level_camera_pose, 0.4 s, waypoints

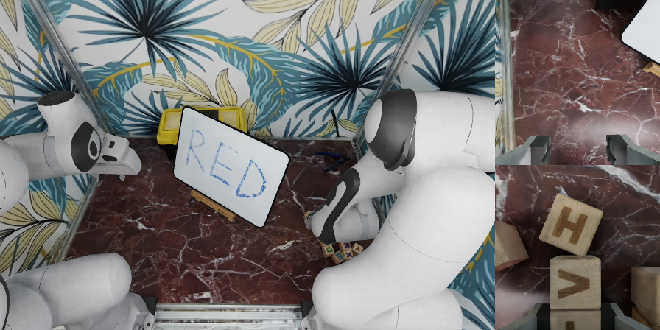R 310 861 406, 0 100 1, 98 0 19, 30. L -389 620 439, 0 100 0, 100 0 -2, 44. Camera 882, 1 79 62, 100 -2 0
R577715351500600501598500519030 L403655360500600500600500498044

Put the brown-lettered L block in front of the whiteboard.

R577705350500600500598500520000 L403655360500600500600500498043
